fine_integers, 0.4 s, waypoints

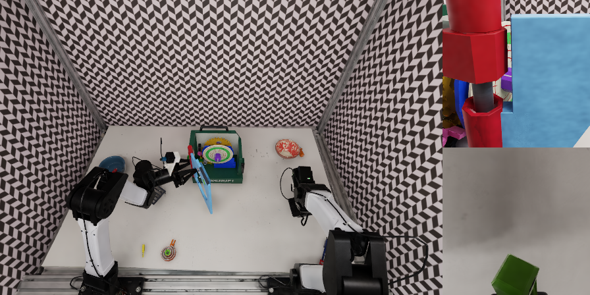R 252 -372 66, 21 -35 -92, 6 -93 36, 20. L 401 62 137, 41 -91 1, -91 -41 1, 42. Camera -109 -52 870, 64 0 -77, 0 -100 0
25175,-37175,6565,27597,1413,2725,1954,40084,6214,13676,15110,-9655,15145,4167

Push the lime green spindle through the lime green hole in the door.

23974,-35976,5565,28117,5749,-1105,0,40019,6157,13662,15126,-9564,15148,0
